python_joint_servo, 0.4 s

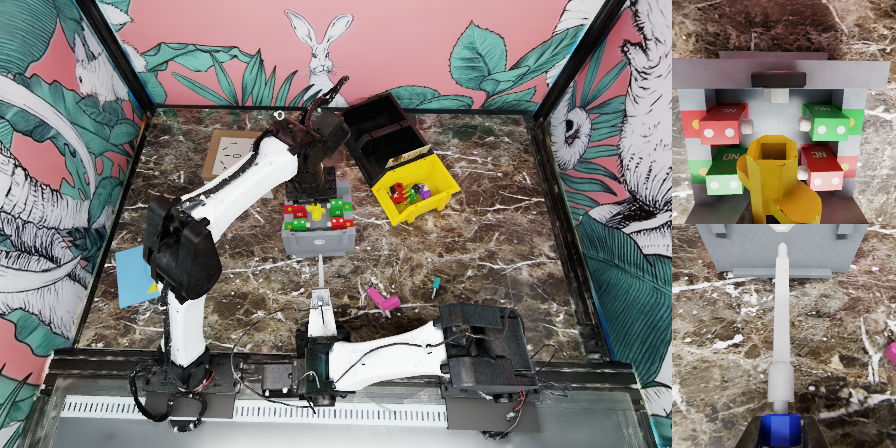R joints 94 109 68 -48 50 88, 107 38 72, 76 6 -65, 7 -100 0, 21. L joints -36 115 107 -71 -4 -41, 350 61 145, 17 -6 -98, 7 -100 7, 20. Camera -97 6 875, 47 1 -88, 2 -100 0
right.servo_j([1.640, 1.903, 1.192, -0.829, 0.865, 1.540])
right.gripper.move(0.021)
left.servo_j([-0.622, 2.014, 1.862, -1.237, -0.071, -0.713])
left.gripper.move(0.020)

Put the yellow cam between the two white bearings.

right.gripper.move(0.000)
left.servo_j([-0.639, 2.060, 1.884, -1.247, -0.123, -0.728])
left.gripper.move(0.000)
